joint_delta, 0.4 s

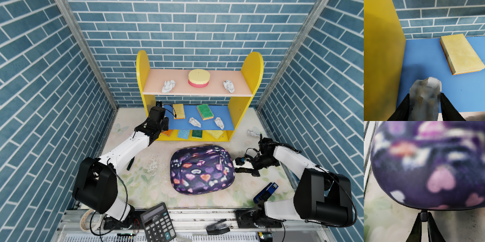R joints -12 85 47 -64 -37 -109, 204 -242 76, -2 63 -78, 100 5 1, 9. L joints -22 93 70 -13 -16 -11, 452 166 193, 81 -4 -58, -5 -100 -1, 45. Camera -57 61 798, 64 -1 -77, -1 -100 1

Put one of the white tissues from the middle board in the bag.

R482465461481515469496 L498499499504496496495
